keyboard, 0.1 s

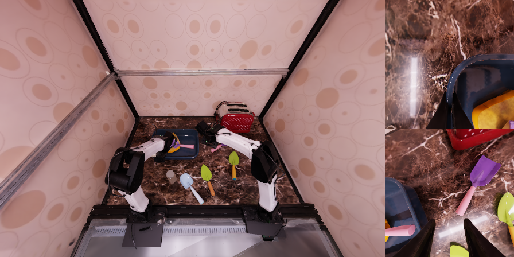R 120 686 447, 14 89 42, 92 4 -40, 50. L -235 742 360, -44 89 11, -1 -12 99, 4. Camera 798, 0 77 64, 100 0 0

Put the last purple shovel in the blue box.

R> d4 f3 s1 e4 L> x4
